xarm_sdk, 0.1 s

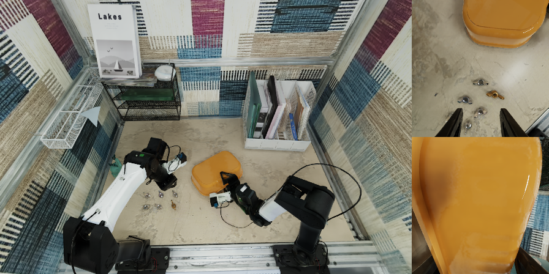R 299 -27 56, 81 47 -34, 29 18 94, 75. L 258 201 149, 18 -25 -95, -79 -62 1, 46. Camera -106 52 891, 62 0 -78, -2 -100 -1
right.set_servo_cartesian([298.9, -27.3, 55.7, 109.7, 0.4, 120.3])
right.set_gripper_position(712)
left.set_servo_cartesian([258.1, 201.1, 149.0, 179.3, -17.8, -51.6])
left.set_gripper_position(442)

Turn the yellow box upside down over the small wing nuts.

right.set_servo_cartesian([300.0, -26.5, 61.1, 111.8, 0.2, 120.2])
right.set_gripper_position(847)
left.set_servo_cartesian([257.7, 201.1, 131.3, 179.3, -17.7, -51.6])
left.set_gripper_position(585)
